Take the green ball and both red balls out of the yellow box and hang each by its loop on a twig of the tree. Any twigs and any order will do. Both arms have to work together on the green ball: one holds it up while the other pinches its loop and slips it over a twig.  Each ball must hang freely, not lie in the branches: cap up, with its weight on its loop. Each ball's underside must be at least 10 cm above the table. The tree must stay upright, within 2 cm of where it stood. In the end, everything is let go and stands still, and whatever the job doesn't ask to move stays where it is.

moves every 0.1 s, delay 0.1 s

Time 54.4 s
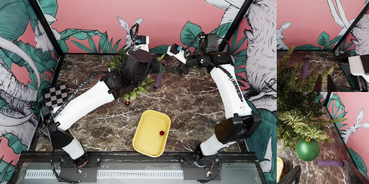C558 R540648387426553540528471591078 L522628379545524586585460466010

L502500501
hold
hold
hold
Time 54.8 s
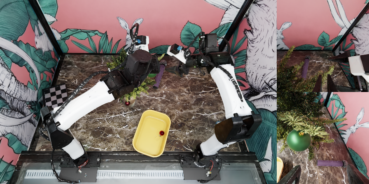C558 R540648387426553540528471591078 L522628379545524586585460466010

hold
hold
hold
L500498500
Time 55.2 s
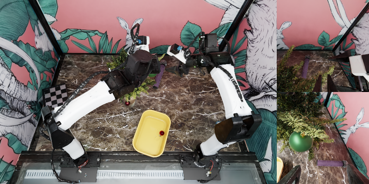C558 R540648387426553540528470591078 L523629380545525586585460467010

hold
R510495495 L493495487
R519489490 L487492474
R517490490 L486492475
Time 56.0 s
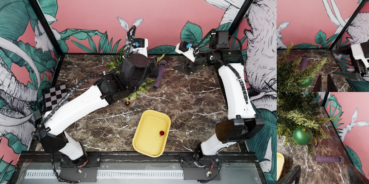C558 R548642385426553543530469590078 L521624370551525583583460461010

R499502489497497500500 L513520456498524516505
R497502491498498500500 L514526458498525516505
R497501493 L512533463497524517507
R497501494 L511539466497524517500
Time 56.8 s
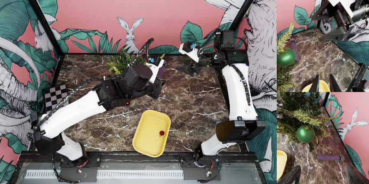C558 R550641383426553541529470591078 L530639351570546555569478431018

R499502500 L505535479498517513507
R500502501 L507538479498518514507
R500502501 L506536482498516512500
R500502501 L507545482497517514500
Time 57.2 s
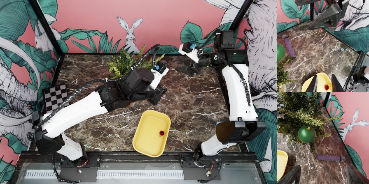C558 R550641382426553541529471591078 L532646346572553545561483422024

L508550482496518516500
L506543484497516513500
L505546484496517514508
L504548483496518515508
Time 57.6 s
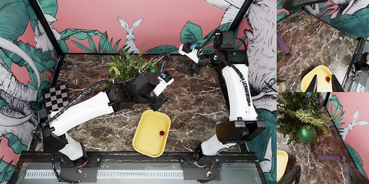C558 R550641382426553541529471591078 L534656343570562535553487416026

L503541486496516513500
L503546485495517514500
L502548484494518514500
L500542485495516512500
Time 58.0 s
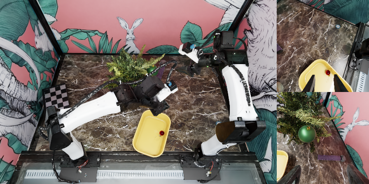C558 R550641382426553541529471591078 L537668339566572521540490409032

L500545485494516513500
L499547485493517513500
L498543486494515512500
L498545486493516512500
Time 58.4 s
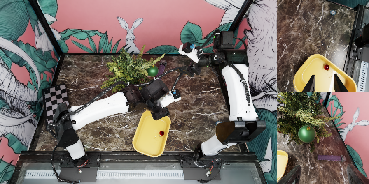C558 R550641382426553541529471591078 L538679336560579510530490405032

L497545486492516512500
L497540487492515511500
L496542488491515511500
L497538489492515509500
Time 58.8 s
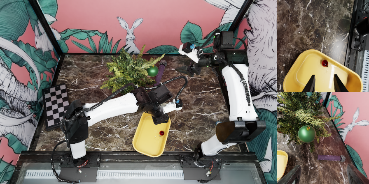C558 R550641382426553541529471591078 L539694333548587497518486403032

L497534490492514508500
L496523492493511506500
L495519493493509505500
L495516494494508504500
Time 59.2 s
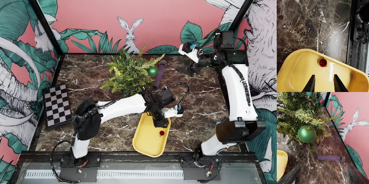C558 R550641382426553541529471591078 L539703331541590488510483402032

L495517494494508504500
L494518494493507505500
L494516495493506504500
L494513495494505504500
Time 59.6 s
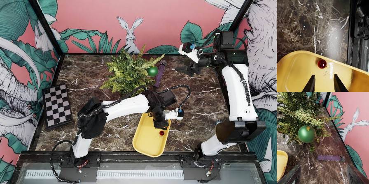C558 R550641382426553541529471591078 L540708330538591484504481402032

L493511496494505503500
L494511495494505503500
L494511495494505503500
L493510495494504503500
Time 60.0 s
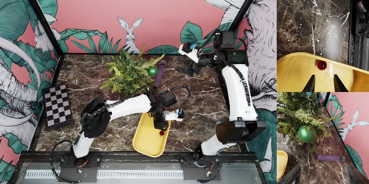C558 R550641382426553541529471591078 L540711330535592481501479402032

L493507496495503503500
L493504496495502502500
L494503497496502502500
L494503497495501501500
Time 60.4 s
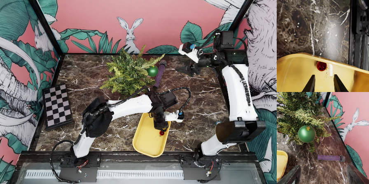C558 R550641382426553541529471591078 L540712329534592480500479402032

L493503497495501502500
L494503497496501502500
L495503497497501501500
L498502497
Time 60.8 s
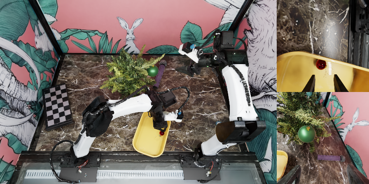C558 R550641382426553541529471591078 L539712329532592477499476403032

L499500498
hold
hold
L498501500
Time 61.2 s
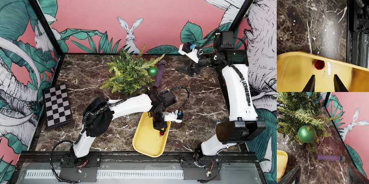C558 R550641382426553541529471591078 L539712329533591475499474403032

hold
hold
hold
hold
L501498501
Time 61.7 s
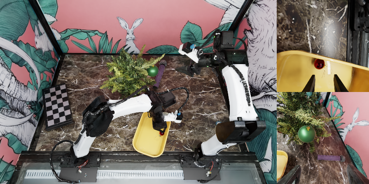C558 R550641382426553541529471591078 L538713328532591475499474403032

L501498501
L501498501
L501498501
L501498501
L501498501
L501498501
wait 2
L499509501
L498519501501500500500
L498519501
L501518502
L504517503
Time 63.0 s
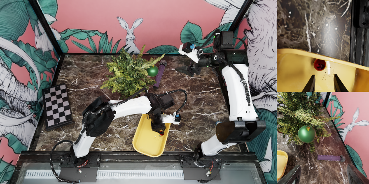C558 R550641382426553541529471591078 L537717328531592475499474404032

L502520502
L501519501
L502518501
L503518500
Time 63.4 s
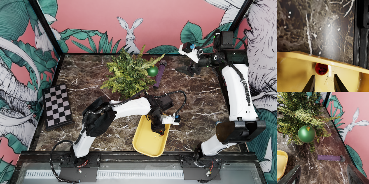C558 R550641382426553541529471591078 L537720328533591476499475403032

L503520499
L502522498500500503500
L502523497500500504500
L501522496500500504500
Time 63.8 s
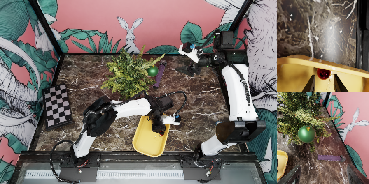C558 R550641382426553541529471591078 L539722329535591476498475403032

L500519497500500504500
L499517497500500504500
L499515497500500504500
L499515497500500504500
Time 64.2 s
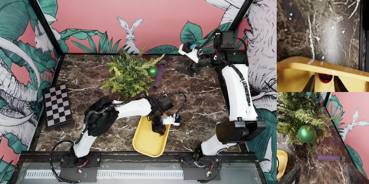C558 R550641382426553541529471591078 L539723329535591477499476403032

L498515497500500504500
L498515496500500504500
L498512496499500503500
L499507497
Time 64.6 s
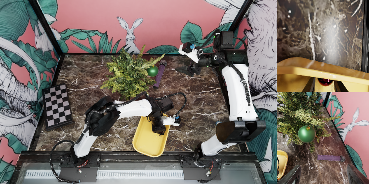C558 R550641382426553541529471591078 L538727329532592477499476403032

L500502499
hold
hold
hold
L501500500500500500489
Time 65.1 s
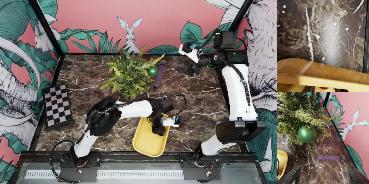C558 R550641382426553541529471591078 L538727328532592476499475403032

L501500500500500500489
L497488502500500500493
L494476505500500500494
L493461503499498500495
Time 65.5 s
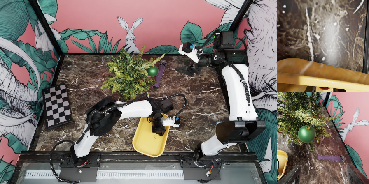C558 R550641382426553541529471591078 L538727328532592476499475403027

L494447501498496498495
L496442501498494496505
L493436497496491495500
L490436494494488494500
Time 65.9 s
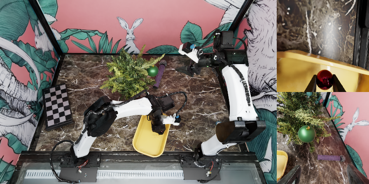C558 R550641382426553541529471591078 L537719328531592476503474404027

L487437491492485495500
L489449493493488495500
L486452492492487496500
L483452491490486496500
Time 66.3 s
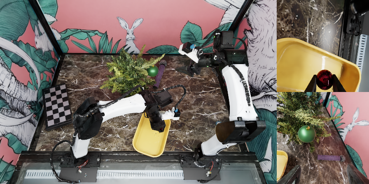C558 R550641382426553541529471591078 L535705326537590476513470406027

L480447489489485495500
L483456491492488495500
L480457490491488496500
L477460489489487497500
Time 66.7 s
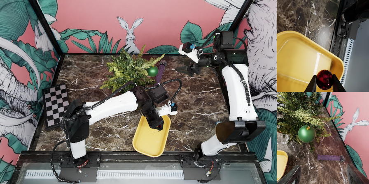C558 R550641382426553541529471591078 L531693324544587476523463410027

L474459489488485497500
L470454489488484495500
L469452488488483494500
L471457489488485495500
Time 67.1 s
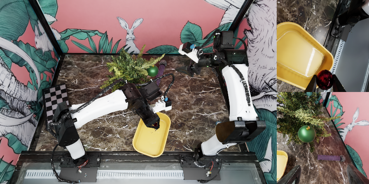C558 R550641382426553541529471591078 L524681321551583475536454419027

L470459490487484495500
L469461490486483495500
L472467491488485496500
L469465491488484495500
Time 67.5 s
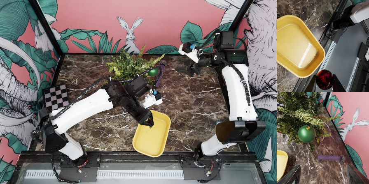C558 R550641382426553541529471591078 L517672320557578476545445430027

L467465492487482494500
L473473493489486495500
L471472493488485494500
L470472494486483493500
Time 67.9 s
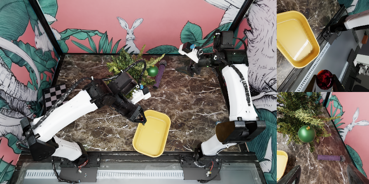C558 R550641382426553541529471591078 L509663319565574479554437443027

L466473498485480493500
L465471498485479492500
L468474499485479492500
L470479501484479492500
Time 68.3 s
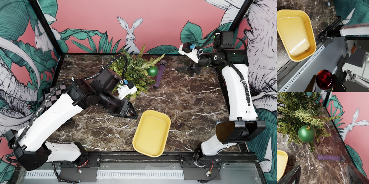C558 R550641382426553541529471591078 L499655322574566487560427467027

L471484504483479492500
L472486505484480491500
L474487505485480491500
L476488504485481491500
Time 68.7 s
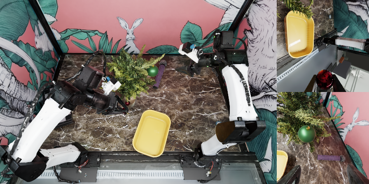C558 R550641382426553541529471591078 L490652326580561498560421494027

R494496487500499497500 L479489503487484491500
R489492473501498494500 L482492502489486492500
R484488461502497492500 L485493500490488492500
R490484464503498493500 L490493497493492494500
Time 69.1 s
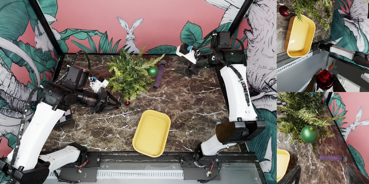C558 R547642380427556538526471592078 L484651330582557506556418513027

R491483462504499493500 L489494498494492494500
R489486462504500492500 L488495499493491494500
R484490458503499491500 L485497502492488493500
R489491466502500493500 L489496498494491494500
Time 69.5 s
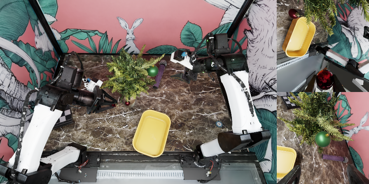C558 R539638367430561537517464592078 L480651333583554512550418528027

R490494469503502493500 L490496498495492494500
R487497470503502493500 L489496499495491494500
R480497466504500493500 L486498502493489493500
R488497474504502495500 L490498500495491494500
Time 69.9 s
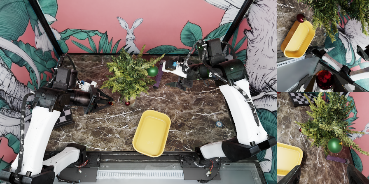C558 R533637357432564535510461591078 L476652335583553518544418537027

R487498481504504495500 L491498499495492494500
R482501483505504495500 L490498500495491494500
R473502480506502495500 L487499503494488494500
R482500488506503498500 L490498501495491494500
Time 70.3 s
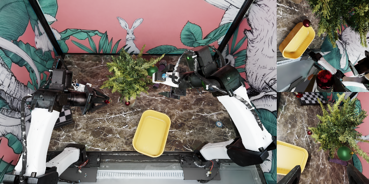C558 R525638347435568534502457590078 L472653338582552524536420548027

R482499495507505499500 L491498500495492494500
R478499498508506499500 L490499501495491494500
R467501493508503499500 L487501502494489494500
R474501498506504500500 L491500499496491494500
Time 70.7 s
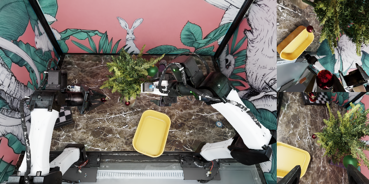C558 R515640339437569535496452588078 L468656341580551530526424559027

R472506505505506499500 L491499499496491494500
R469508507506506499500 L491499500495491494500
R461509503507505499500 L488500504495489494500
R470506504506504501500 L491500502496491495500
